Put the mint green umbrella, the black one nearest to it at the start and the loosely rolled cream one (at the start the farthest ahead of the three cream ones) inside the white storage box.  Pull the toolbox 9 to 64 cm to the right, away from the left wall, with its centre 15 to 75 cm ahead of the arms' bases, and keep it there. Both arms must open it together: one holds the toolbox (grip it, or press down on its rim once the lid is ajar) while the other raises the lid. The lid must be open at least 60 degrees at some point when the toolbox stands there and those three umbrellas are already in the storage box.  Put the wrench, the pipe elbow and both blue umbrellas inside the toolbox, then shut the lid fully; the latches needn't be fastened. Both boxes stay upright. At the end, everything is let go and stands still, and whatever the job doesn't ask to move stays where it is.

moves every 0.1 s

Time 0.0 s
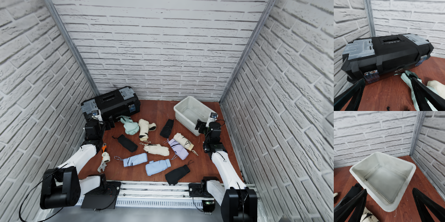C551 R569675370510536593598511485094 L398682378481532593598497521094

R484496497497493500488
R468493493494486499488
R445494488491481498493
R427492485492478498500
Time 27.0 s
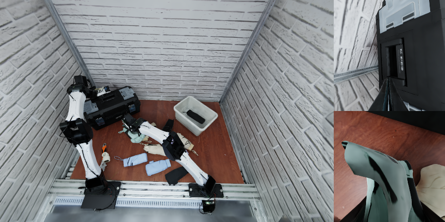C551 R444714372465588531566500575061 L385674422515576563540553426000

R565382523504500510490 L501502500
R566398518503499509490
R565413514502497509490
R563422512502496509490
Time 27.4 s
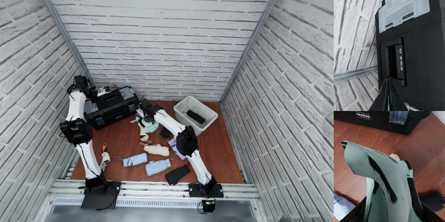C551 R469698382466590528570504571061 L385674422515577563540553425000

R564424512502496509490
R565422512504496510490
R565421512505496511490
R565421512506496512490
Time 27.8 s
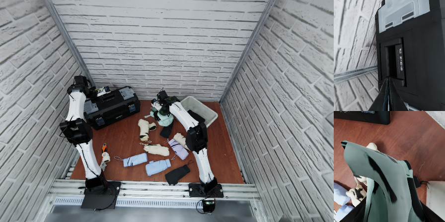C551 R494692390466592522573511568061 L385675422515577562540553425000

R564423512508496513490
R563424512510495513490
R563427511512495514490
R561429512513495514490
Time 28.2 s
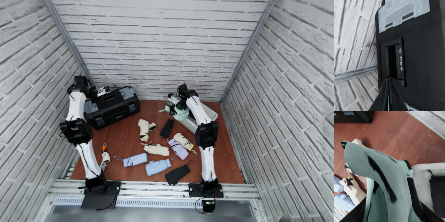C551 R521686397461590521575517564061 L385675422515577562540553425000

R561438512515495514490
R559445514516495513490
R556466513514496512490
R554477515512496512490
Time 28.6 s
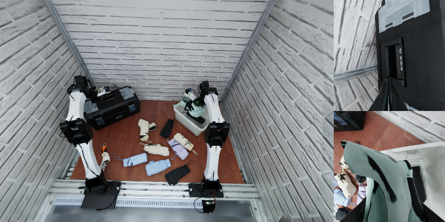C551 R547682403455585528576520561061 L385675422515577562540553425000

R534503510507496512490
R516523506503496512490
R494536499504495510490
R480538500509495508490
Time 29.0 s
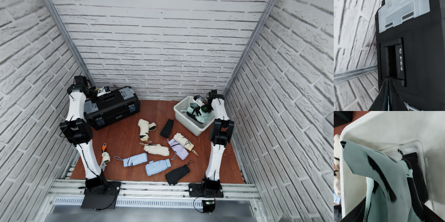C551 R559703401449584520576533556061 L385674422515577562540553425000

R477529505514495506490
R479510514520496504490
R481487525524496503490
R483480527523497503490
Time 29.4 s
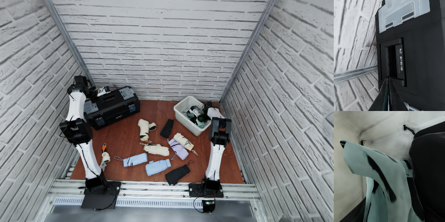C551 R556723398446582519574536557061 L385674422515577563540553425000

R486479522519497501490
R487483515514498500490
R489487512511498499490
R489492510509498499490
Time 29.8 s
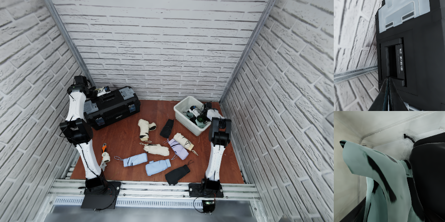C551 R555724400444579525573532561061 L385674422515577563540553425000

R490491508508498499514
R490491507506498498512
R491491505505499497511
R494492506504499497500
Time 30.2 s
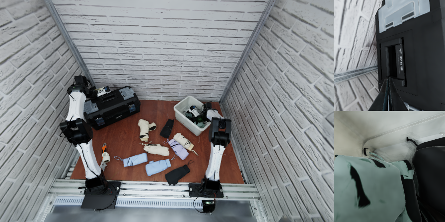C551 R554723401442577527572532562072 L385674422515577563540553425000

R494492505504499497500
R494492505504499497500
R494492505504499497500
R494492504504499497500
